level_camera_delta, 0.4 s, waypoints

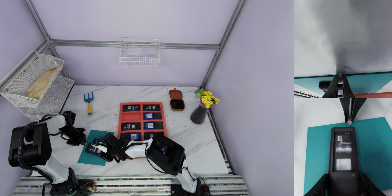R -232 840 294, -67 72 18, 26 1 97, 55. L -365 844 345, 26 96 -8, 23 2 97, 9. Camera 862, 3 76 65, 100 -3 0

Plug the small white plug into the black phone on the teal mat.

R500500500500500500486 L495496486502501502491
